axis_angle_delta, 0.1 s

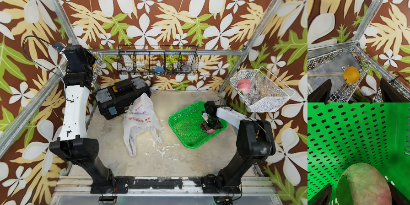R 320 -337 43, -2 -24 -97, 19 -95 23, 84. L 503 441 482, 85 51 -14, 51 -72 48, 76. Camera -50 65 802, 63 0 -77, 0 -100 0

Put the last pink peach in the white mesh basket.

right position: 0.3 -0.4 -0.3; rotation: -0.09 -0.53 -0.84 0.9; gripper: 8.4
left position: 0.0 0.0 0.0; rotation: -0.52 0.84 -0.15 0.1
